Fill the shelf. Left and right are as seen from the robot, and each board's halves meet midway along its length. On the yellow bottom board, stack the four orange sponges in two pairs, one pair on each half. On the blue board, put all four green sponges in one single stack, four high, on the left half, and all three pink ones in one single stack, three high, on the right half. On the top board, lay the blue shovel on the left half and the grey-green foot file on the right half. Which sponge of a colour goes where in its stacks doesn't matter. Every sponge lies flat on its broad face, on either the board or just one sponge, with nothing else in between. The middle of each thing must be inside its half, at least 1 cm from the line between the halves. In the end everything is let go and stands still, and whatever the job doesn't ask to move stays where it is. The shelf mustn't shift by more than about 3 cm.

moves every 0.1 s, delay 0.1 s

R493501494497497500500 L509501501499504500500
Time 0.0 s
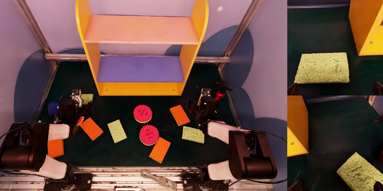C556 R583695372516555582598501480097 L424698371499547588600503499098

R487503489493494500500 L519502501499508500500
R477500482491490500500 L533502502498514499500
R471495478490487500500 L544501502498519499500
R476494482492489499500 L536501503499516500500
R478491482493489499500 L537497504500517500500
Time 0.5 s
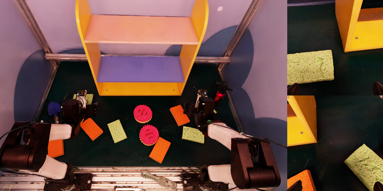C556 R577695367509561578599501487097 L432699370510550586599501488098

R478489483494488499500 L541495505501518500500
R479485486496489499500 L540493505502517500500
R477481485497488499500 L543493504502518500500
R476482482497487499500 L544494501502519501500
R479484482497488499500 L540494501502517501500
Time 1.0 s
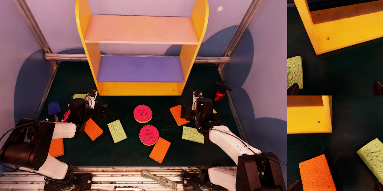C556 R569692360500566575600500500097 L447699370528550582595500468098

R480484480497488499500 L542494499502518500500
R480484478496488499500 L543494497502518500500
R481486479496489499500 L540494497502517500500
R482485476496488499500 L542494495502518499500
R483486474496488499500 L544493494503519499500
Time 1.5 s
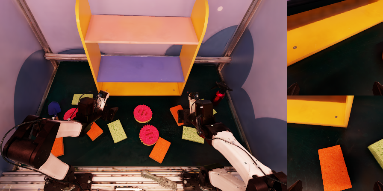C556 R562687352491569572599500513097 L462699367545550574586499449098

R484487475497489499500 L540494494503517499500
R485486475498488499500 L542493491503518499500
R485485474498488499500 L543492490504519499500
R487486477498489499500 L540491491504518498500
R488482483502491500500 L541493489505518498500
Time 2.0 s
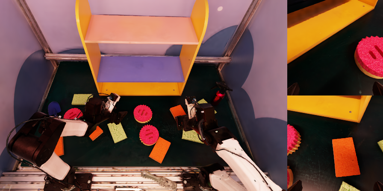C556 R557683343482570569597501525097 L477699363560549563573499432098

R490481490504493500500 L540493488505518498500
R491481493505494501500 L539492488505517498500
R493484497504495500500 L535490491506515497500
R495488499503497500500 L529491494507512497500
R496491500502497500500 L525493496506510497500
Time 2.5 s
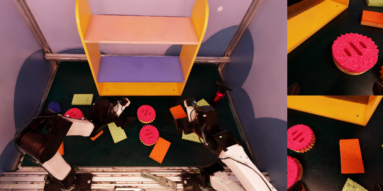C556 R554679339477568570595501531097 L489700356571549551559498419098

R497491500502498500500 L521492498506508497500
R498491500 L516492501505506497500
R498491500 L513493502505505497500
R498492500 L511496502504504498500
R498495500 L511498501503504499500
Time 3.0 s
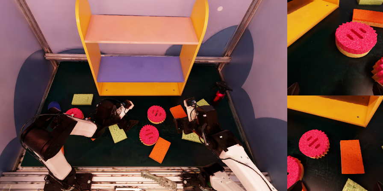C556 R554677339476567570595500532097 L493702354574548546554498416098

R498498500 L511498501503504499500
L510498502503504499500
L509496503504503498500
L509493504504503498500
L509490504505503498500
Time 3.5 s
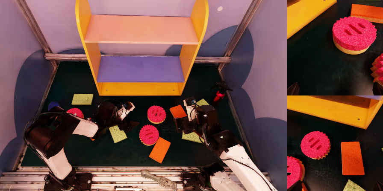C556 R553676339475567570594500533097 L494705353574550544553497415098

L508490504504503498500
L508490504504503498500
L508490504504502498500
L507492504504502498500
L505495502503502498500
